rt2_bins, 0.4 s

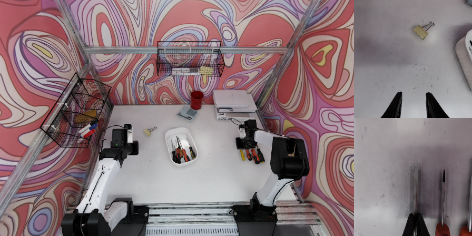R 365 -336 18, 28 -2 -96, -3 -100 2, 4. L 296 296 164, 63 -1 -78, -1 -100 1, 30. Camera -129 68 898, 64 -1 -77, -1 -100 0

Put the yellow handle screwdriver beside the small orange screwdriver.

0 128 128 128 127 128 127 255 128 128 128 128 128 128 171
